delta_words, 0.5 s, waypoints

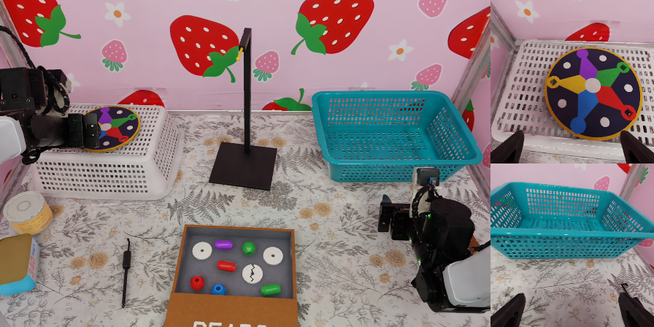R 333 621 483, 14 31 94, 99 -11 -11, 95. L -362 545 611, -2 67 74, 100 0 3, 94. Camera 714, 0 73 69, 100 0 0

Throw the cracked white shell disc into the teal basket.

R right 0 tipaway 0 L right 22 up 6 away 58 tipaway 2 cw 3 open 1
